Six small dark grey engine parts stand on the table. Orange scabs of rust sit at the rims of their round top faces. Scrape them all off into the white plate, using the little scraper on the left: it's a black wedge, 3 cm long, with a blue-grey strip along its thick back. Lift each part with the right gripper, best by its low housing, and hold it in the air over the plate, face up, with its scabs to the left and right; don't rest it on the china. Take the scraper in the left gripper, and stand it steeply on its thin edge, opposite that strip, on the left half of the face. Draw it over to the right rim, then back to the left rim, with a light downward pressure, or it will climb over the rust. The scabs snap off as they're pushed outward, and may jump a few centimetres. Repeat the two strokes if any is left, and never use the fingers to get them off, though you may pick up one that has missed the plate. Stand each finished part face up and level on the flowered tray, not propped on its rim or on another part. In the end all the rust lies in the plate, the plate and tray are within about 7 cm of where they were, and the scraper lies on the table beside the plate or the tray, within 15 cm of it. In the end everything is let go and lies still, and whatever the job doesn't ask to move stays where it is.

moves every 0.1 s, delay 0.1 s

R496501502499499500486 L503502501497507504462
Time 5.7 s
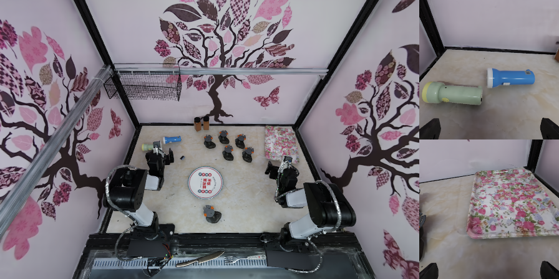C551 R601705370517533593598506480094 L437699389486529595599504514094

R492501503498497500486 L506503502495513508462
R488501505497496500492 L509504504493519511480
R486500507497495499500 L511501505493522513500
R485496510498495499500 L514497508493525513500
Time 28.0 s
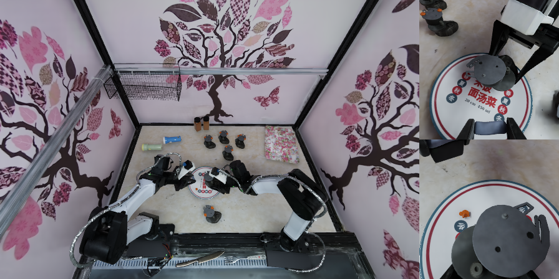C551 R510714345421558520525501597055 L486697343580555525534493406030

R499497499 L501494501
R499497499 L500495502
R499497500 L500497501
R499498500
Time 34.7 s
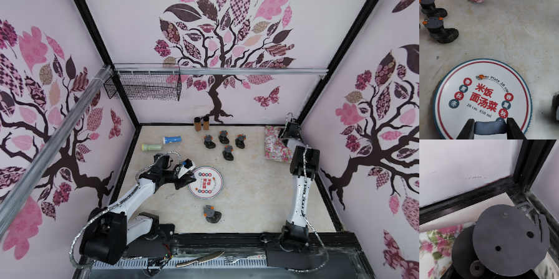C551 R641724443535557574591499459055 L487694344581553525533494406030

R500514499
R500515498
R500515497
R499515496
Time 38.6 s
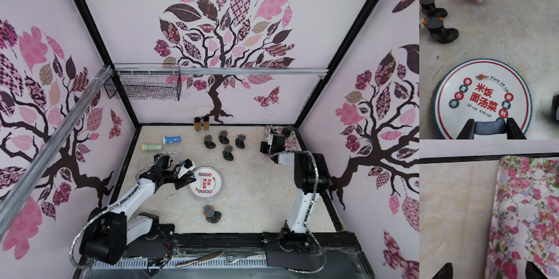C551 R597715411505561579600500494066 L487694344581553525533494406030

R420480472505476500500
R421482470505476500500
R421483469505477501500
R426484470504478501500
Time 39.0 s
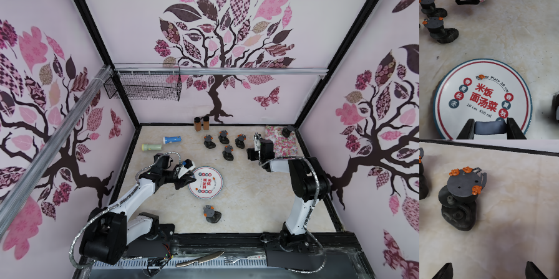C551 R569714399483561578598500521066 L487694344581553525533494406030

R431485472504480501500
R444484478504483501500
R453484481504486501500
R467483487504490502500
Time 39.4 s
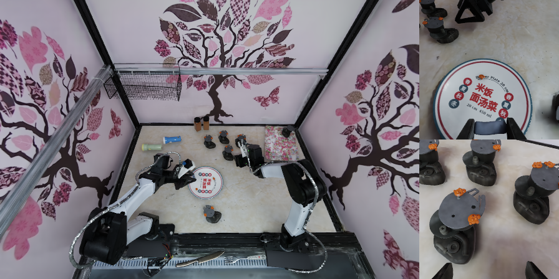C551 R548715390467561572591501541067 L487694344581553525533494406030

R476483491504493502500
R486483495504495502500
R490483498504497501500
R493483499504497501500
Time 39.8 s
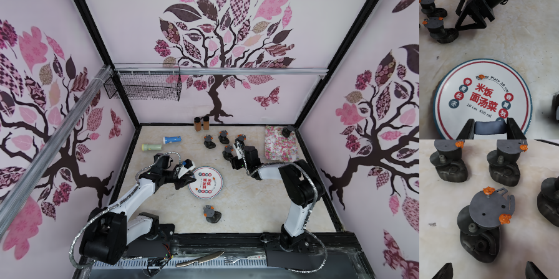C551 R543715387463561570589501546067 L487694344581553525533494406030

R493483499504498501500
R493483499504498501500
R493483499504498501500
R495485499504498501500
R497492499
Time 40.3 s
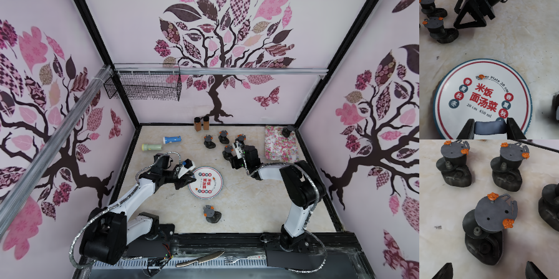C551 R541712387461559571588501547067 L487694344581553525533494406030

hold
R500502499
R500502499
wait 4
R495512508499500500514
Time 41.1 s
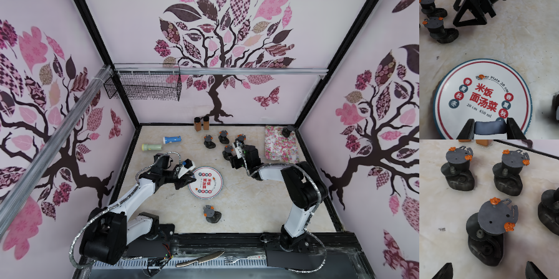C551 R541711387461558571588500548067 L487694344581553525533494406030

R490521514499501500514
R489525517499501500507
R489524518
R491515518
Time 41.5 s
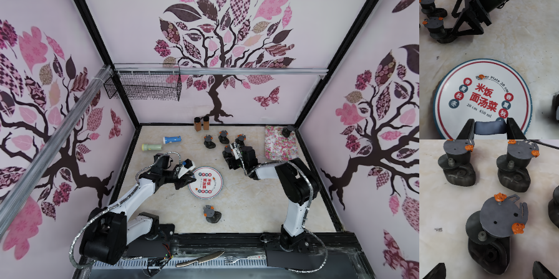C551 R539717389460560570587501549080 L487694344581553525533494406030

R492510519502502502500
R493508517502502501500
R495509514
R496509512
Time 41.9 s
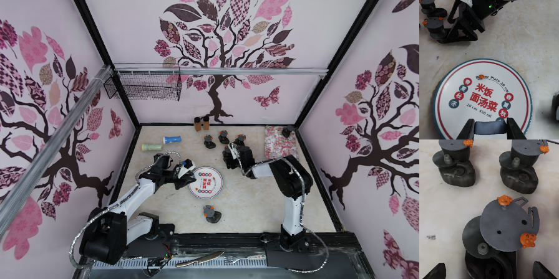C551 R536721392460559570587500550080 L487694344581553525533494406030

R497509512
R497510512
R497510512
R497510511
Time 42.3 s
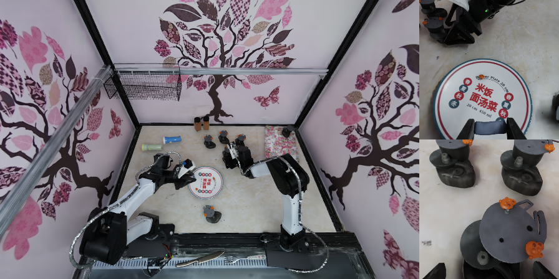C551 R535723394459558570587500550080 L487694344581553525533494406030

R498508509
R499506508
R500504507
R500503507
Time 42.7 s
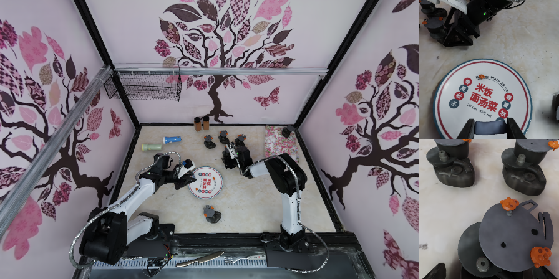C551 R535724395459558570587500550080 L487694344581553525533494406030

R500504506
R500504506
R501504505
R501503503
hold
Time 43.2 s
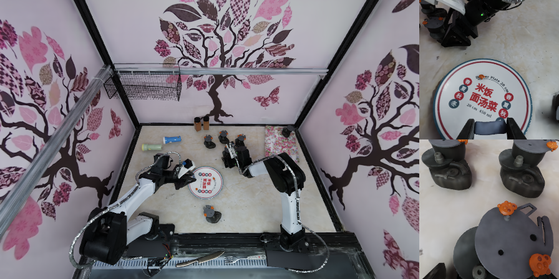C551 R535725396460558571587500549080 L487694344581553525533494406030

hold
hold
hold
hold
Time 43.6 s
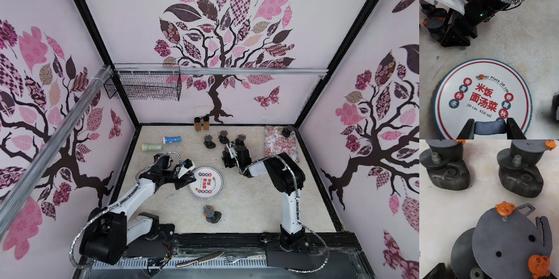C551 R535725396461558571588500548080 L487694344581553525533494406030

R500500500500499500460
R500500500500500500460
R500500500500499500460
R500500500500499500460
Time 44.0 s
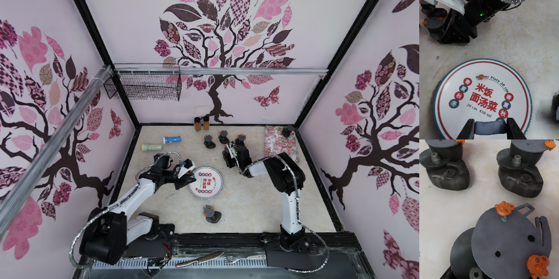C551 R535725396461558571588500548055 L487694344581553525533494406030

R500500499500499500460
R500500500500500500460
R502482498
R503464496
R503447495
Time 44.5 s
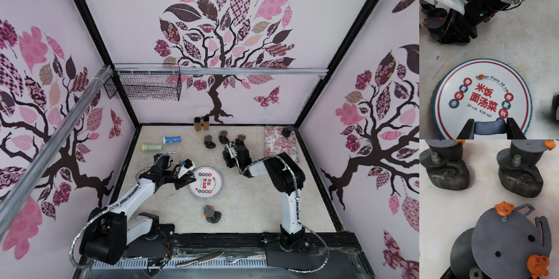C551 R535725396461559571588500548055 L487694344581553525533494406030

R503430496
R500434502506500503490
R498445507508500504490
R497461509508500504490
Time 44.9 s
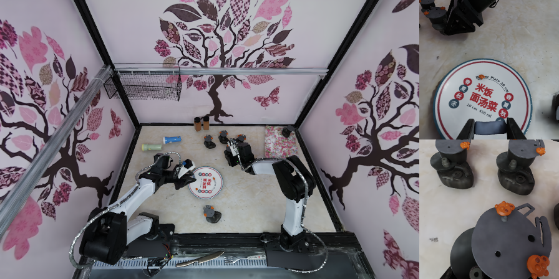C551 R537716392463564567588501548055 L487694344581553525533494406030

R497471507507500503490
R497470508507500504490
R496467510509500504490
R496467510509500504490
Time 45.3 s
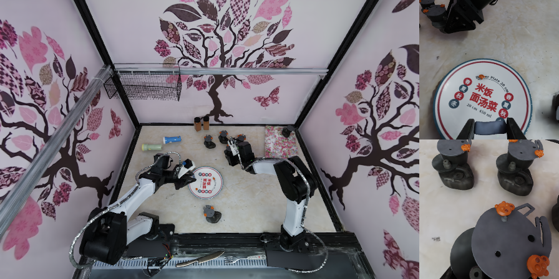C551 R537716392463565567588501548055 L487694344581553525533494406030

R495470509508500504490
R487478487506490503490
R479489463504480502490
R473500441502471501490
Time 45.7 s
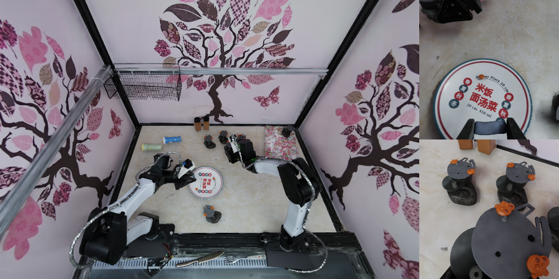C551 R535707392459559570587501550055 L487694344581553525533494406030

R468511427499465499490
R465515423498462498490
R465515423499462498490
R467513422499462499490
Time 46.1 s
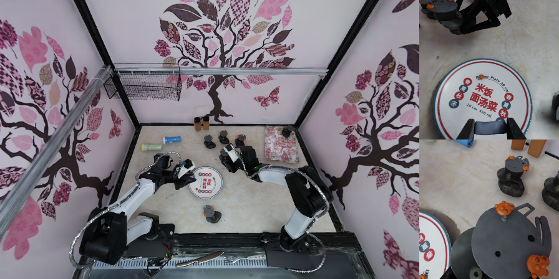C551 R527705374440557556568500573055 L487694344581553525533494406030

R469514420498462498490
R470519426497465498490
R471525432496468497490
R475532452495477497490
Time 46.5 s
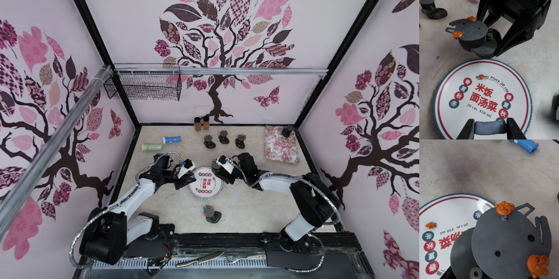C551 R516704355424555535540497592055 L487694344581553525533494406030

R480537468494486496490
R488538481494492496490
R493535488494495496490
R497524492496497498490
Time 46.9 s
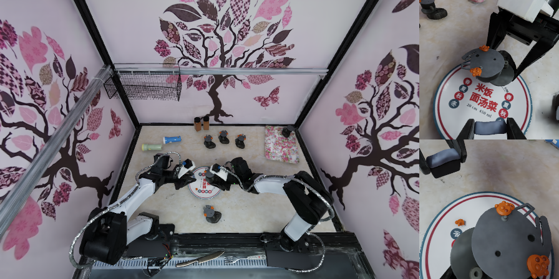C551 R510709347421556523527499596055 L487694344581553525533494406030

R498518493497497498490
R498516493497497498490
R499518492496497498490
R499518491496497498490
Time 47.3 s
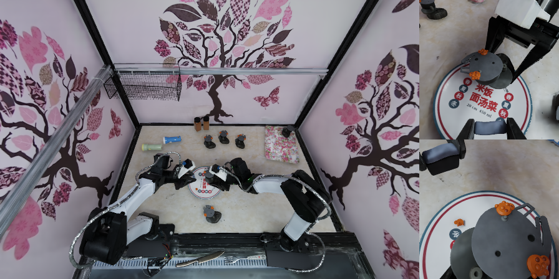C551 R509709348420556523527498596055 L487694344581553525533494406030

R499518491496497497490
R500517491496497497490
R501511492497498498490
R501506495
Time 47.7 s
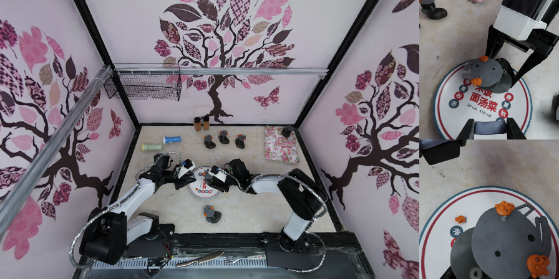C551 R509713347421557521526499597055 L487694344581553525533494406030

R502504496
R502504496
R502504496
R502504497
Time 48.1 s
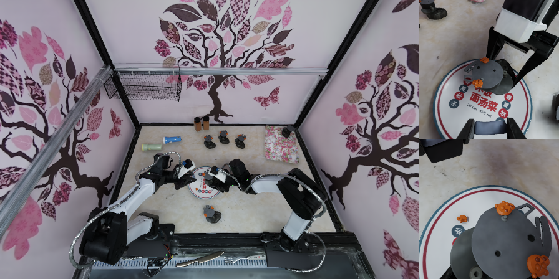C551 R508713346421557520525500597055 L487694344581553525533494406030

R502504497
R502504497
R502504497
R502503498
hold
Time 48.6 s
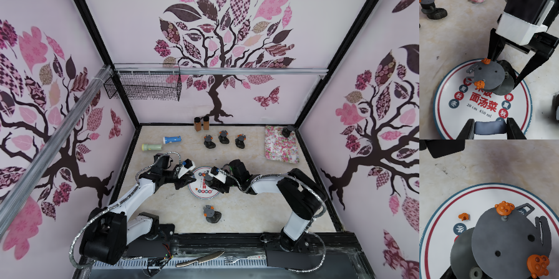C551 R509714346421558520524500597055 L487694344581553525533494406030

hold
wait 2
L511496506501503498490
L522492511502506495490
L532491516503507491490
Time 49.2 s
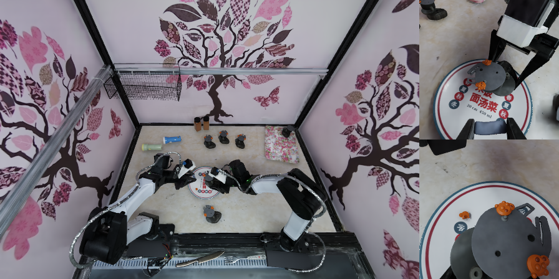C551 R509714345421558519524501597055 L488695344581553524532494406030

L538486520505507487490
L537487521507505485490
L535489520507504486490
L526496516506502489490
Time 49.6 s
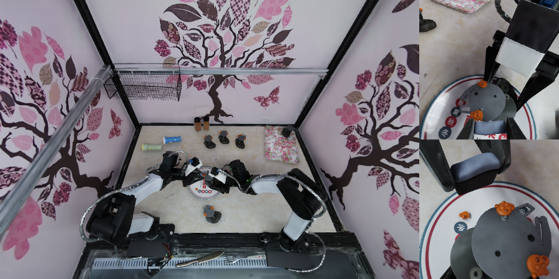C551 R509714345421558519524501597055 L498696348586546519526492404030

L519504511504502492490
L511508506503501495490
L508510504503501497490
L506509502503501497490
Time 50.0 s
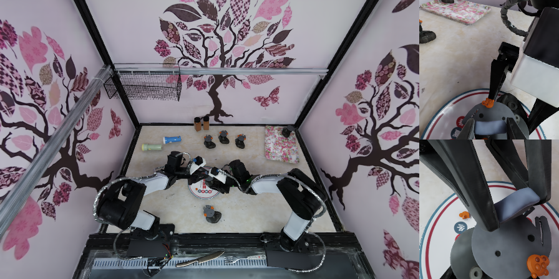C551 R509714345421558519524501597055 L503698351589541519524493403030

L506509503
L510507504
R499498501 L514505506
R498497502 L518503508
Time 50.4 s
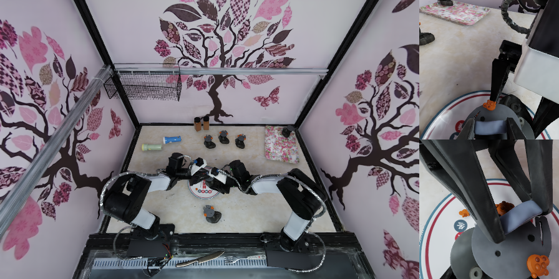C551 R510715345422559519525502597055 L505701351590538519523494403030

R497496502 L520502512
R496494503502499502490 L521500516
R496493503502499503490 L520500519
R496494502502499503490 L517498519
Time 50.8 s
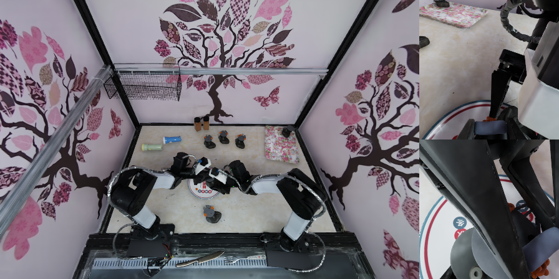C551 R511716345423560520526502596055 L510702353591538517521494403030

R493493499502497503490 L518495518
R490492495502496503490 L514495514
R488492493502494504490 L512494511
R487491491502493504490 L510494509503499500490
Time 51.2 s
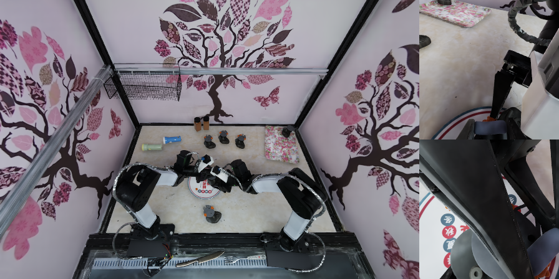C551 R513716348425561523530501595055 L512702356590539518523492403030

R487491491501493504490 L508494509503499500490
R493495496501497502490 L505498507
R499497501 L503500507
R499497501 L503499507
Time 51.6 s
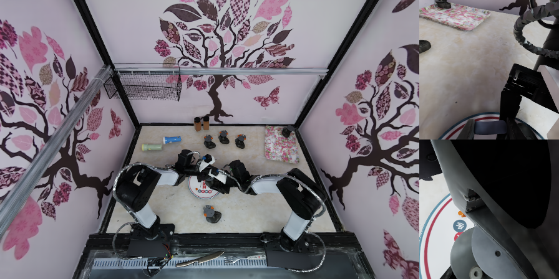C551 R509715345422559520525501597055 L514701356591538518522493403030

R499497501 L503499506
R498497500 L502499505
R497497499 L502499504
R497497499 L501496503502504497490
